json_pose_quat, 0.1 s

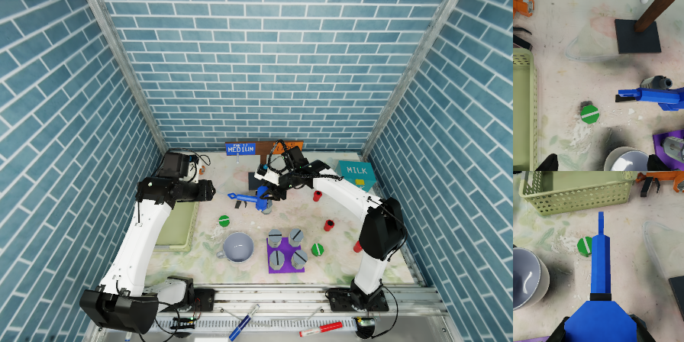R 335 28 202, 5 74 -67, 99 -13 -7, 46. L 288 236 274, 53 -26 -81, -8 -96 25, 65. Camera -128 61 883, 64 -1 -77, 0 -100 1
{"right": {"position": [0.335, 0.028, 0.202], "rotation": [0.293, -0.694, -0.593, -0.284], "gripper": 0.046}, "left": {"position": [0.288, 0.236, 0.274], "rotation": [0.134, 0.951, -0.004, 0.277], "gripper": 0.065}}

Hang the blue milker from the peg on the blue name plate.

{"right": {"position": [0.332, 0.039, 0.237], "rotation": [0.278, -0.754, -0.483, -0.347], "gripper": 0.000}, "left": {"position": [0.293, 0.215, 0.276], "rotation": [0.239, 0.918, 0.063, 0.311], "gripper": 0.048}}
